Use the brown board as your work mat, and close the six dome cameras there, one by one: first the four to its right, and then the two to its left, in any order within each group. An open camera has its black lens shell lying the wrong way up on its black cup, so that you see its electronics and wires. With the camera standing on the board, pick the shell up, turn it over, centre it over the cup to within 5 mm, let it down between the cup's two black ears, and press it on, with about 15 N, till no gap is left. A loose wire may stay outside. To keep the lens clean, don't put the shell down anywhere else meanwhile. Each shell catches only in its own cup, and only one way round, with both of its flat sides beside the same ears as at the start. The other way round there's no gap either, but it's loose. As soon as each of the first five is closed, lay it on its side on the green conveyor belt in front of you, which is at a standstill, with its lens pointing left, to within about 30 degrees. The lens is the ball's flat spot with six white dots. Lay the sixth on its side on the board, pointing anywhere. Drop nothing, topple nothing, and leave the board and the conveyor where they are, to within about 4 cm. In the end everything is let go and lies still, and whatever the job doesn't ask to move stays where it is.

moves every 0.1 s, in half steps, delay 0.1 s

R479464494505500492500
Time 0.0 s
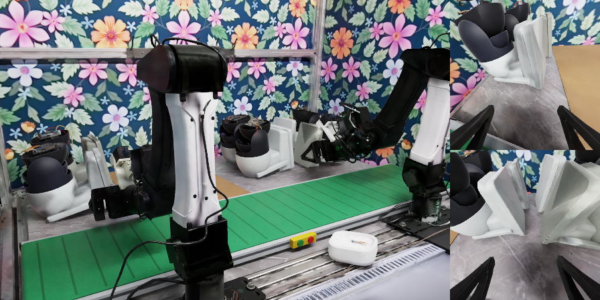C516 R572587533444543571581511557097 L434590447433533567572509568096

R455426485512500483500
R431378487519500476473
R426348496525504470473
R448394515518510464485
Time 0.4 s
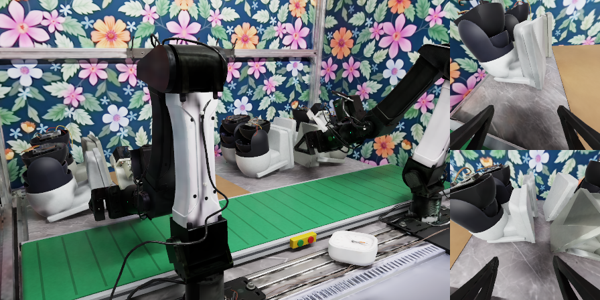C516 R562574530443541571579503562077 L434590447433533567572509568096

R469448525513514457500
R497498524504514464500
R510514517501512474500
R511504507501508486500
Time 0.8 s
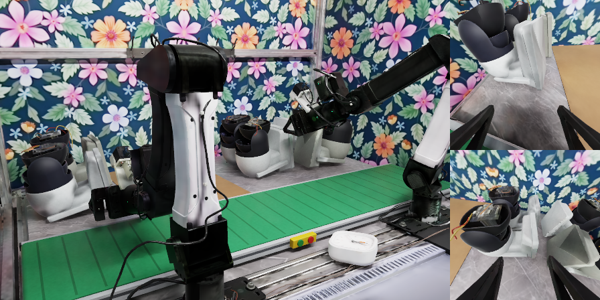C516 R554564532451544575580487559070 L434590447433533567572509568096

R503488506505504494500
R499482506
R497480508
R495480506
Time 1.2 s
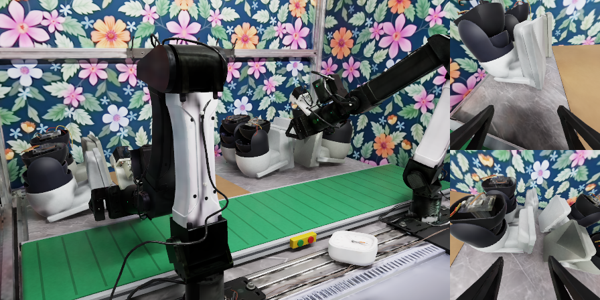C516 R556565533455547576580483558070 L434590447433533567572509568096

R496484504
R498492502
hold
hold
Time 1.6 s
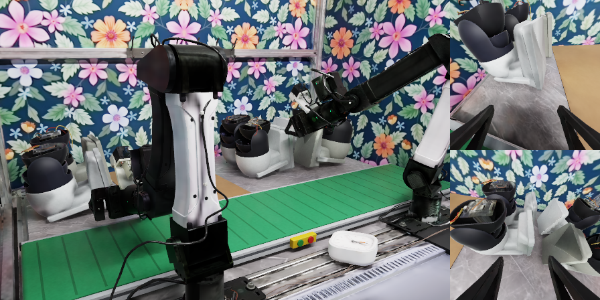C516 R555564533455546577580483557070 L434590447433533567572509568096

R488508519
R478520538
R466530559
R461532566
R460522572505498509500
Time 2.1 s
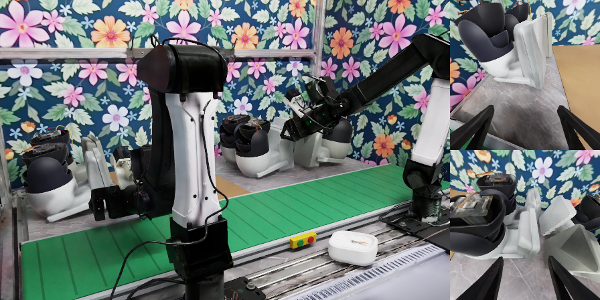C516 R552569538457549576580481557070 L434590447433533567572509568096

R458514570507498511500
R463508560507496511500
R466504551505496509500
R480496534505496509500
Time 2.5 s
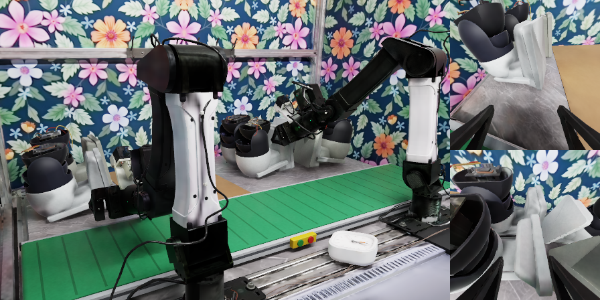C516 R546575548457548576580482557070 L434590447433533567572509568096

R488492519505496507500
R495494510503498506500
R497496508501498506500
R497498506
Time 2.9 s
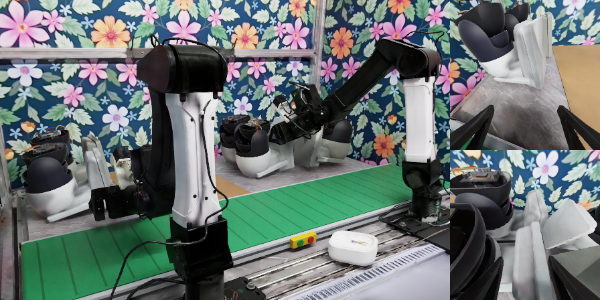C516 R545574550456547577580481557070 L434590447433533567572509568096

R497498506
R497500506
R500502504
hold
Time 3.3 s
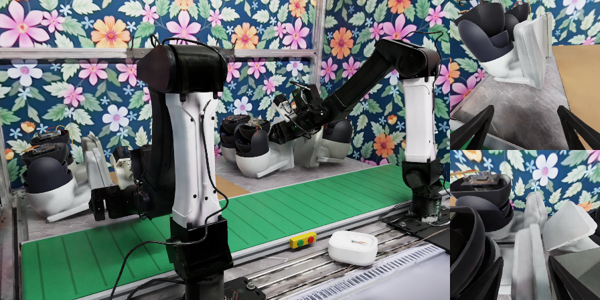C516 R544574551455545577580483557070 L434590447433533567572509568096

hold
hold
hold
R502502498500500498460
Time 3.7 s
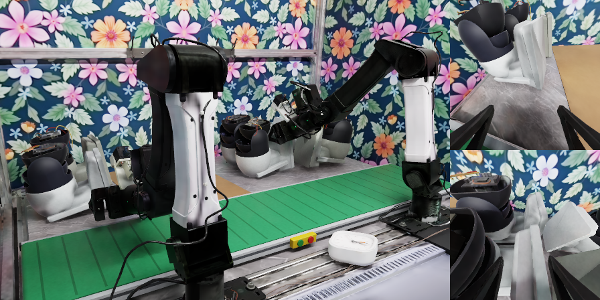C516 R544574551454545577580483558070 L434590447433533567572509568096

R502502498500500498460
R502502498500500498460
R500502498500500500461
R500502498500500500461
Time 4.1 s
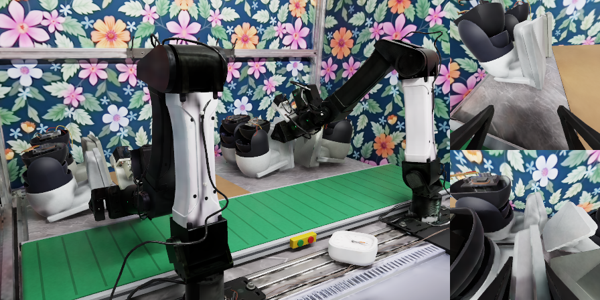C516 R544574551454545577580483558040 L434590447433533567572509568096

R500502498500500500461
hold
R496476504503500506490 L506474503498504498500
R491450507509500513490 L510450505496508496500
R489428507506500521490 L515416508496514496500
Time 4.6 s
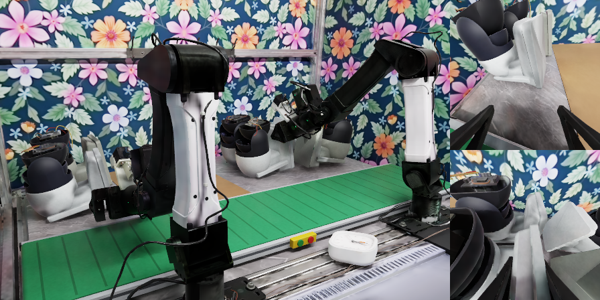C516 R544574551454545577580483558040 L435589446434534567573509568096

R489408509501500528490 L517400514495518493500
R489386507494498538490 L519404510487522489500
R488364503491498547490 L526414505480524484500
R477348488497498546490 L534412500474528479500
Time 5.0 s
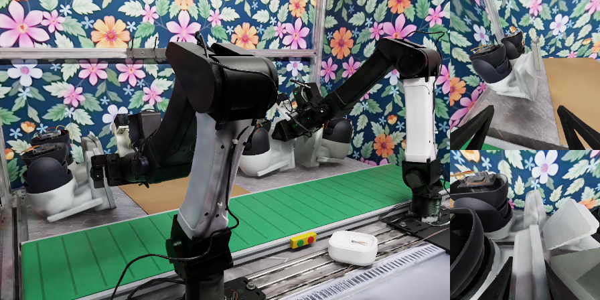C516 R545573551454549574581488558040 L437569448439531573578507562096

R467332474505500545490 L540406498472532477500
R443332454512504539490 L547394493470536477500
R425338434512506537490 L553386490470540477500
R401352413513510534490 L560394484470540475500
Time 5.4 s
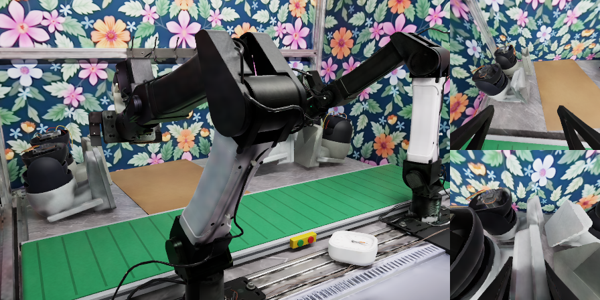C516 R543565546451550571582497558040 L440548450452541578586506550096

R395364404511516533490 L562404480472540475500
R394372404509526533490 L556440480472534477500
R391382408506534535490 L550466479476528479500
R388404416505540533490 L538490482482520484500
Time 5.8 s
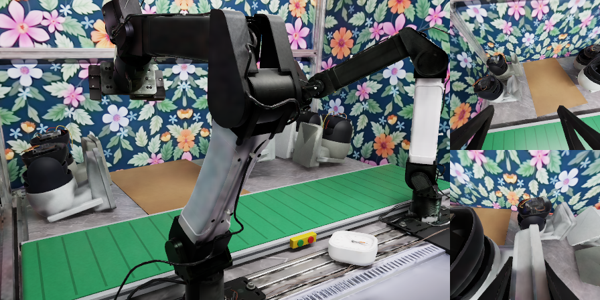C516 R524556527449549570580499560040 L445530450469551580594503535096

R392430416503544528490 L526498485489512489500
R402450421503546526490 L515498490495506493500
R411458424503548524490 L511490493
R439470449506548521490 L504484496
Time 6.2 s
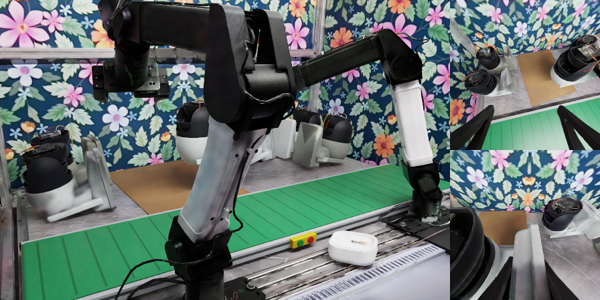C516 R502556509455550574585500552040 L449531448477559578596499530096

R465478470508548517490 L504480498
R500490498514540501490 L502480500
R521498512520530486490 L500486500
R530490519522522480490 L500492500
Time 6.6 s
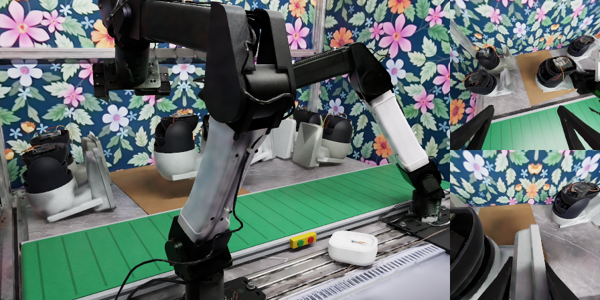C516 R492564499466553578590496542040 L449529448477558578596499529096

R524480517524518482490
R514456518523516496490
R510436519521514506490
R508428517519514512490
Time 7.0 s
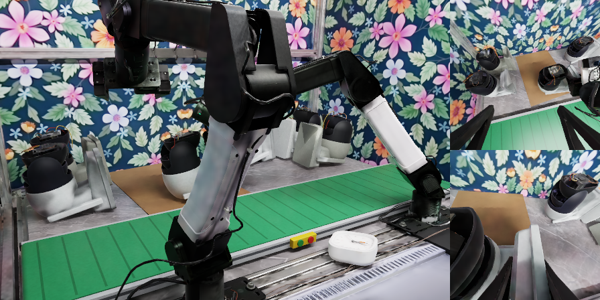C516 R495572500476555580590481540040 L449529448477558578596499529096

R506430517519512512490
R506430517519512514490
R506432517519512514490
R504434517519512514490
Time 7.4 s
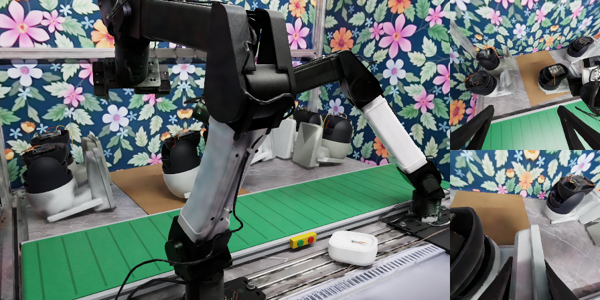C516 R495571501477554581590480539040 L449529448477558578596499529096

R505440513515512514490
R507470511513510511490
R508502505507506507490
R506530501504502502490
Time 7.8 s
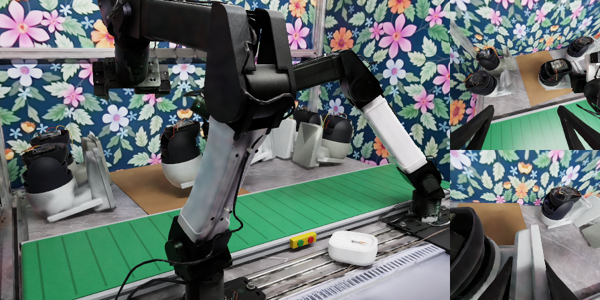C516 R495566502478548585592482534040 L449529448477558578596499529096

R504546498
R502544498
R500540500
R498530500
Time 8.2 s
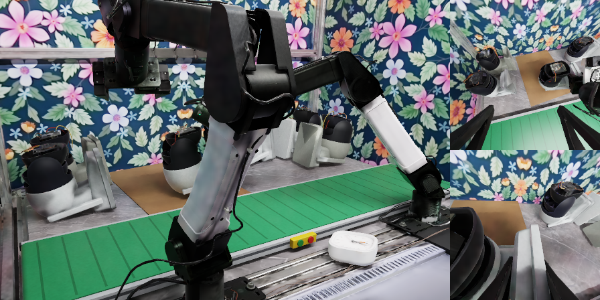C516 R496570503478548585592481534040 L449529448477558578596499529096

R500524500
R500522500502502502531
R502520500502502500531
R504522498500500498527
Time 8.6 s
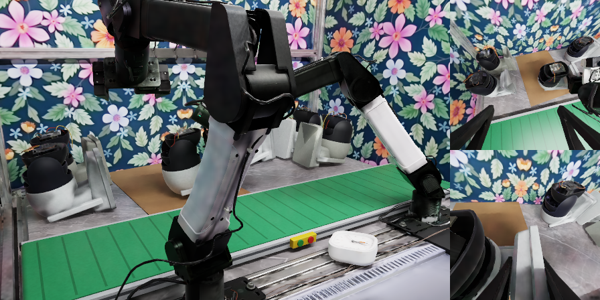C516 R495570503477545586594486532056 L449529448477558578596499529096

R507536493495496487500
R509540491494494485500
R511540491494494483500
R509538491494494485500
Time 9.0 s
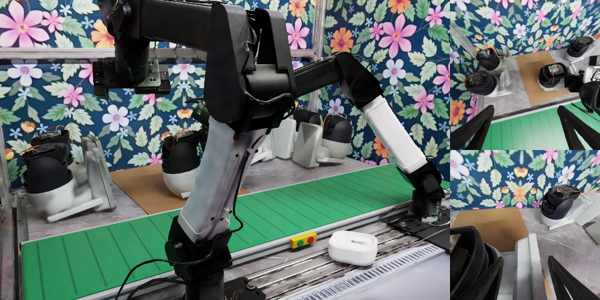C516 R494569504478543587595488530070 L449529448477558578596499529096

R505528492495494487500
R503522492495494489500
R503516494497496492500
R500512496497498494500
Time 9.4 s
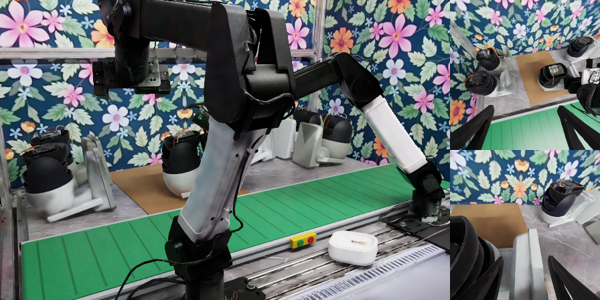C516 R495572503478545586594485532070 L449529448477558578596499529096

R500508498
R500506500
hold
hold
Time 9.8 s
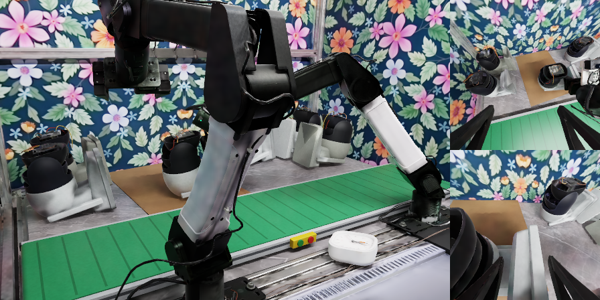C516 R496573502478547586593483533070 L449529448477558578596499529096

hold
hold
hold
hold
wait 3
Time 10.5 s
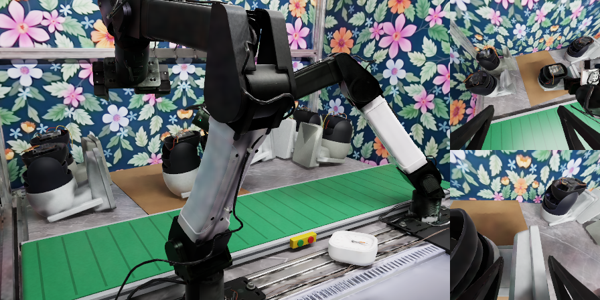C516 R495573503478547586593483533070 L449529448477558578596499529096

hold
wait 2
R505486476
R511474453
R518460425
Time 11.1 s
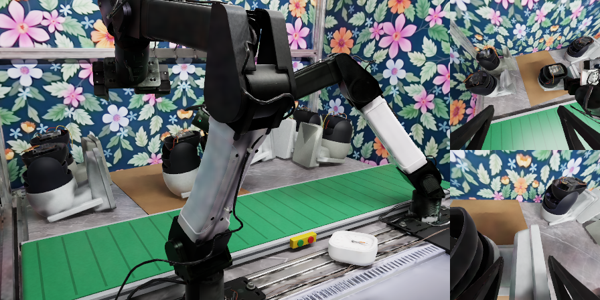C516 R495573501478547585593483533070 L449529448477558578596499529096

R527450412
R532438425500494498500
R536430445496484498500
R524414486490466495500
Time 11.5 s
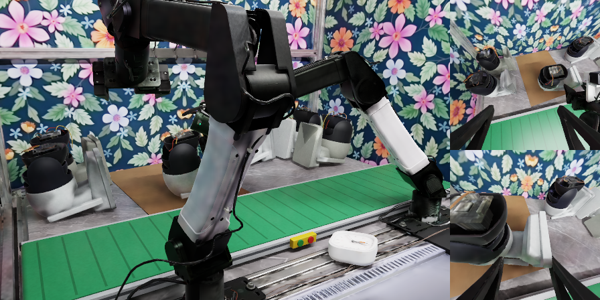C516 R496570487475549583591482538070 L449529448477558578596499529096

R512400517485448494500
R486406537484434498520
R470422555486428499520
R459448548490424499517
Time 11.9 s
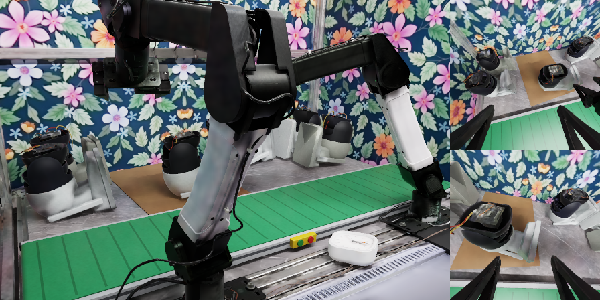C516 R499558489460556572580483558084 L449529448477558578596499529096

R452464531492420501507
R455472511494420503500
R455464503495422510500
R460458498495426514500
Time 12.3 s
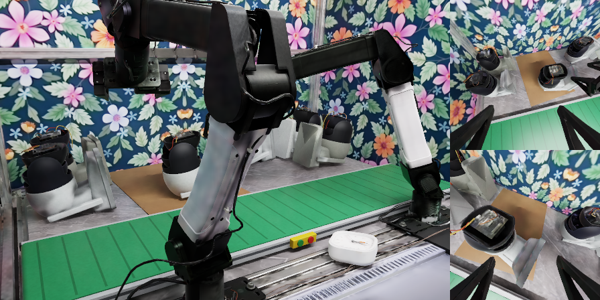C516 R494557497443564552557484581095 L449529448477558578596499529096

R462454496494428515500
R467454492494430517500
R467452490494432517500
R463452488494432519500
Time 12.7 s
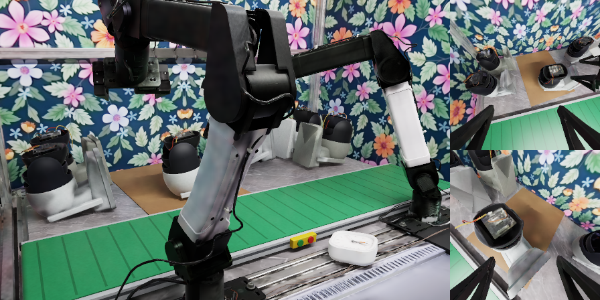C516 R491558500432567530531490595095 L449529448477558578596499529096

R463460486494434517500
R470484483493434511500
R478498480491436507500
R482498478491438507500
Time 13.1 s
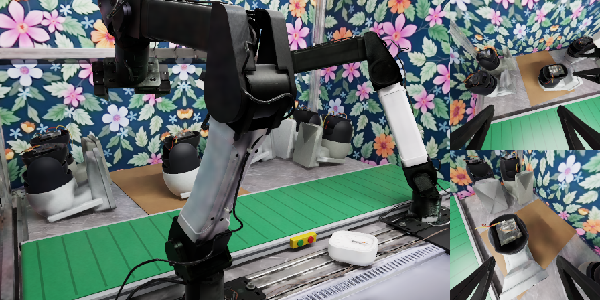C516 R486554501423563508505494600095 L449529448477558578596499529096

R486494476491440507500
R488492477491442509500
R493492475489442507500
R497496476489448505500
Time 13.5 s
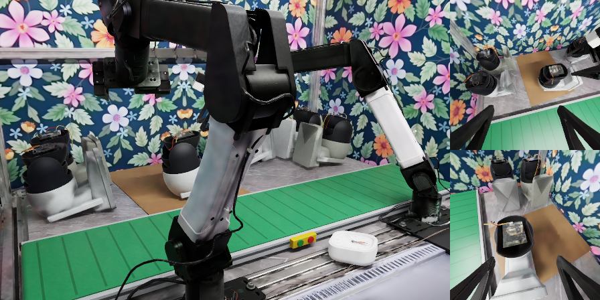C516 R483555501423562487481497598095 L449529448477558578596499529096

R503498476489454505500
R509498475490468503500
R512496477492478503500
R510492481492484503500
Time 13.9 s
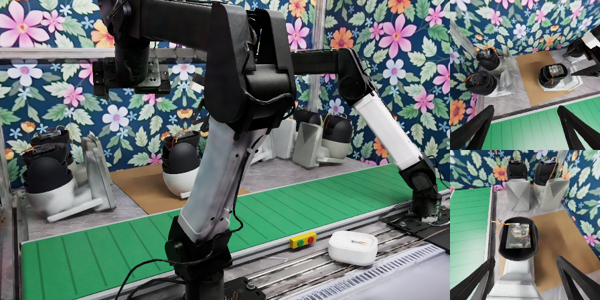C516 R482556500426562473465500594095 L449529448477558578596499529096

R507488487493488505500
R505486490493490505500
R505488492493492505500
R503490494495494506500
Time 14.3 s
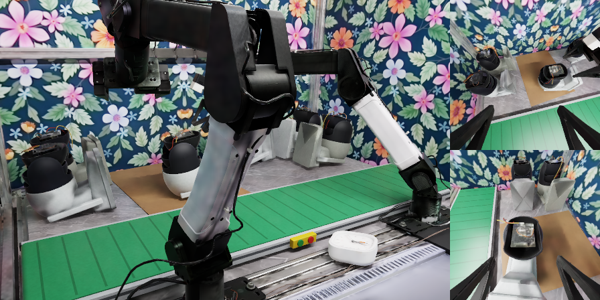C516 R482555499427561469462501592095 L449529448477558578596499529096

R502492496498496504500
R500494498
hold
hold
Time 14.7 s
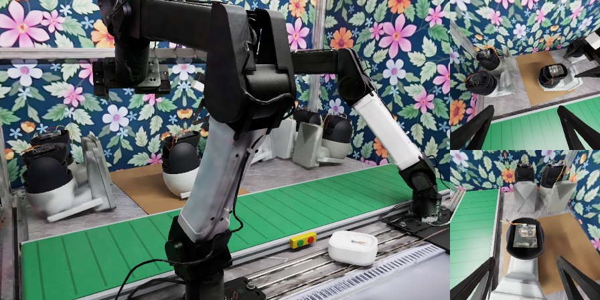C516 R483555498427559466460502591095 L449529448477558578596499529096

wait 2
R483518494500504500500
R467536486500508498500
R456546483500506498500
R452556483500506496500
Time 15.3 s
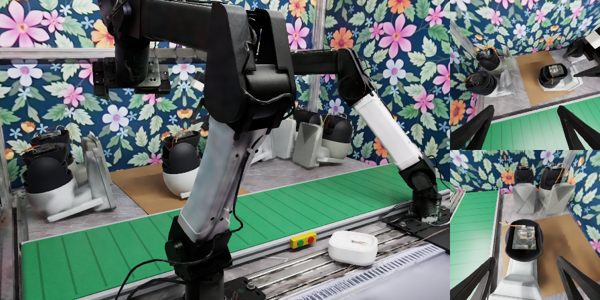C516 R481555498426558467460502592095 L449529448477558578596499529096

R461550486500506496500
R474528495502506498500
R484504502504506500500
R487500505504506500500
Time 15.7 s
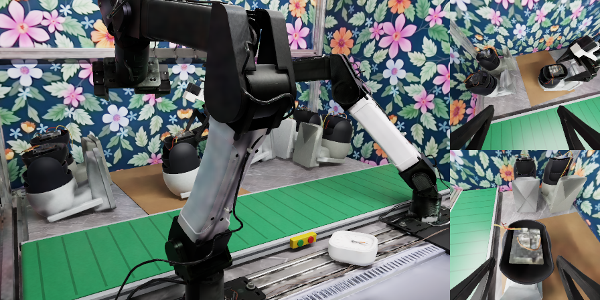C516 R477562496427559466460504592095 L449529448477558578596499529096

R490502503504506500500
R490504503504506500500
R492506501
R494506497
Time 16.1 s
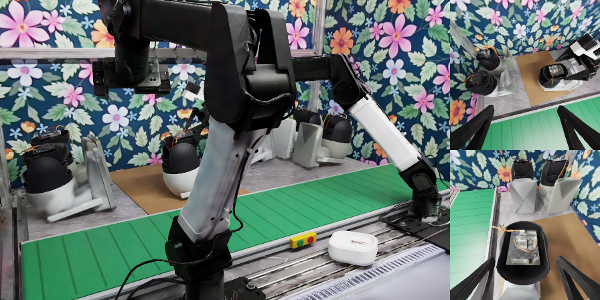C516 R476561496426559468462502592095 L449529448477558578596499529096

R498506498
R500508498
R502508500
R502508498
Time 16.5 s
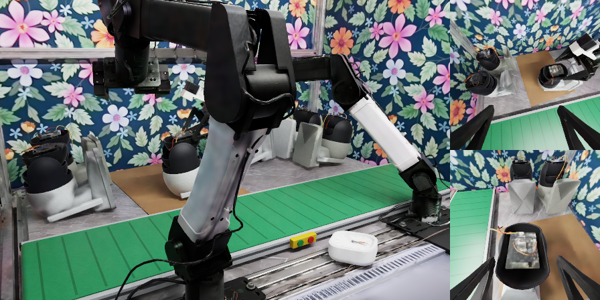C516 R475561496426559469463501593095 L449529448477558578596499529096

R502506498
hold
hold
hold
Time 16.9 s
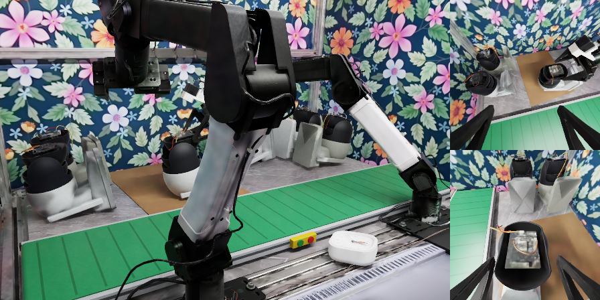C516 R476562496426560469463502593095 L449529448477558578596499529096

R500500500498500500494
R500500500498500500494
R500500500500500500487
R500500500500500500487
R500500500500500500487
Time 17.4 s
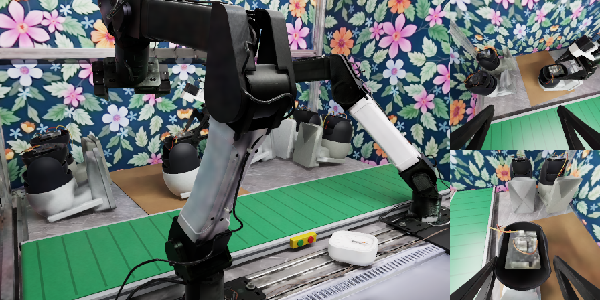C516 R476562496426560469463502593083 L449529448477558578596499529096

R500498500500500500487
R498488500497500506487
R496478498495500510487
R494464497492500517494
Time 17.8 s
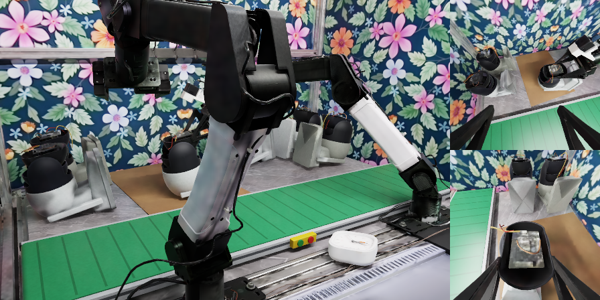C516 R475562496426559469463502593074 L449529448477558578596499529096

R496448496492498523494
R498446496494498519494
R500446496496498516504
R502444496499498514500
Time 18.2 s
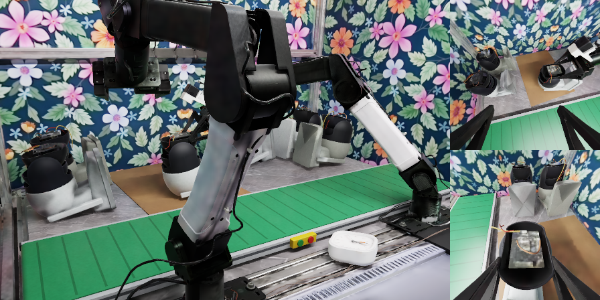C516 R474562495423555467463504593074 L449529448477558578596499529096

R502446498501498514500
R502446496501498514500
R504446496501498514500
R504446496503498512500
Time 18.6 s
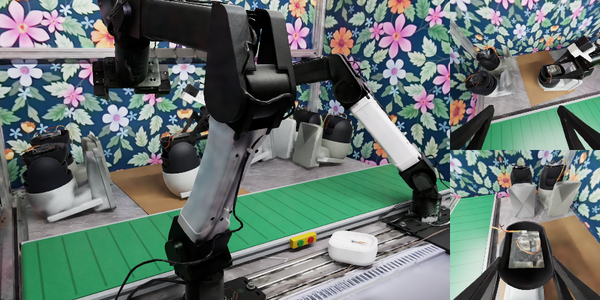C516 R474562495423554467463505593074 L449529448477558578596499529096

R502450498503498512500
R500462502503498508500
R498482502
R498498504
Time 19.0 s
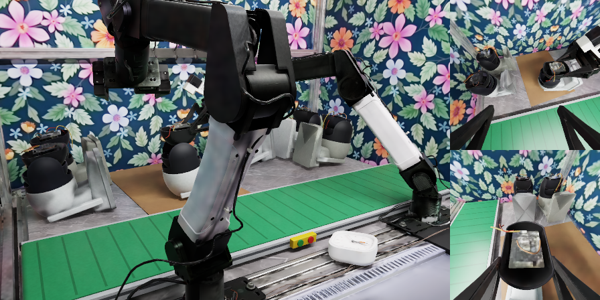C516 R474556494420550466462503593074 L449529448477558578596499529096

R499502506
R500506504
R500510504
R500514502
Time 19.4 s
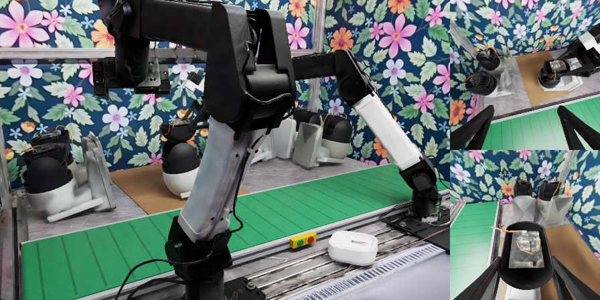C516 R474554495420549466462501593074 L449529448477558578596499529096

R500514500
R500518500
R500518500
R500516500
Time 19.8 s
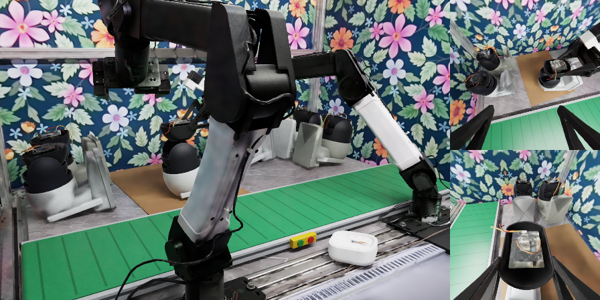C516 R474553495420549466462502593074 L449529448477558578596499529096

R498516500
R498514502
R498514502
R498510502
